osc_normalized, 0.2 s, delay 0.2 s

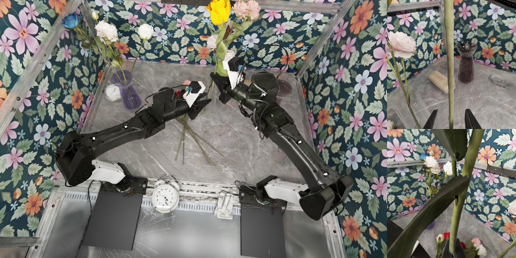R 301 -42 415, 61 79 -7, 79 -61 2, 2. L 292 -23 301, 57 -81 -15, -82 -56 -8, 29. Camera -183 -6 946, 46 3 -89, 8 -100 1

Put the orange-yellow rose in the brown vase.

[0.033, -0.145, 0.067, -0.019, 0.004, -0.114, 1.00, -0.027, 0.069, -0.028, 0.028, 0.056, 0.037, 0.58]
